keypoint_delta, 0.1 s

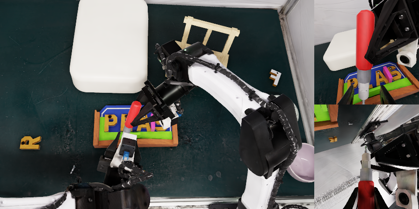R -14 665 237, -78 33 -53, 42 -37 -83, 23. L -31 704 194, 16 24 96, 97 17 -20, 40. Camera 860, 6 92 38, 100 -7 0

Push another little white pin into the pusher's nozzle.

R502500501509492482490509520 L494513497500511499493500501
